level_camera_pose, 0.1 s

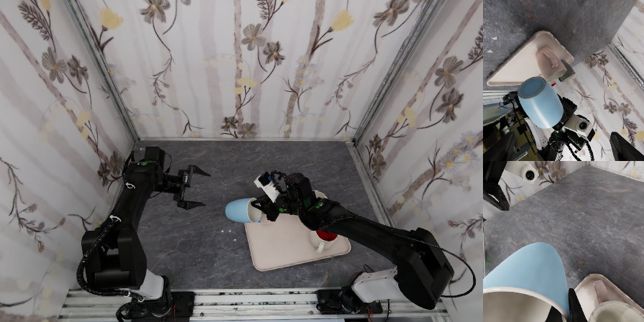R 63 724 407, -80 51 32, 49 24 84, 7. L -112 675 430, 85 50 16, 15 -52 84, 93. Camera 900, 2 77 64, 100 -2 0
R516681352420551532549524584007 L472669358585550516515448584093

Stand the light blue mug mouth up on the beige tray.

R524682345436572526560525576000 L470668353588547509516454588094
